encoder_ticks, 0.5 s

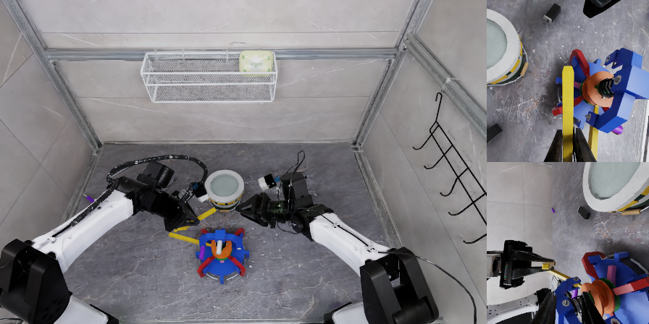R joints 22 82 47 -3 -46 53, 299 -58 175, 24 87 -43, 2 -45 -89, 25. L joints -24 89 70 -48 31 39, 284 85 155, 8 -60 -79, -94 -31 14, 9. Camera -120 -51 885, 65 -1 -76, -2 -100 0
2300,2977,2584,2019,1524,2649,25,1770,3057,2840,1498,2397,2488,9

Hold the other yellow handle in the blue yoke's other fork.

2300,2977,2584,2019,1524,2649,27,1707,3107,2869,1590,2399,2447,0
